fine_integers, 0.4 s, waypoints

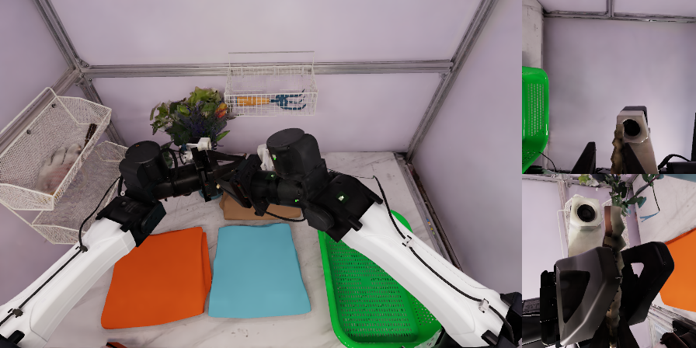R 291 72 393, 40 84 -38, -14 -35 -93, 5. L 340 45 390, 37 -93 -3, 6 -1 100, 21. Camera -51 -23 807, 66 4 -75, 2 -100 -3
29074,7205,39301,-19234,4162,-3090,502,33973,4451,38979,15668,3461,2581,2088

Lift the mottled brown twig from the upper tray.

28611,5693,38801,-19611,4185,-2731,0,35801,11498,39979,16208,3657,3898,2078
